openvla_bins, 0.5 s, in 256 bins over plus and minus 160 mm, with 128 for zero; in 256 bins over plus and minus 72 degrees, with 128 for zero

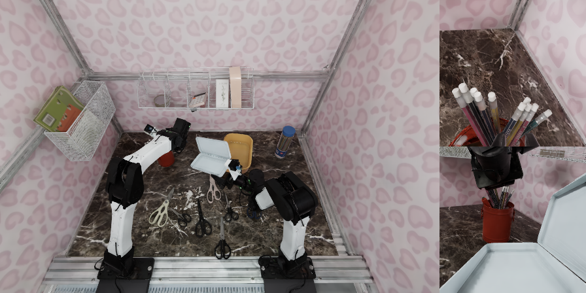R -2 98 865, -83 -43 35, 55 -70 45, 86. L -304 -37 952, -70 -11 70, 41 -87 28, 12. Camera 885, -1 -64 -77

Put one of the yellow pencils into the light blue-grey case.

128 128 128 128 128 128 206 125 129 133 128 128 128 35
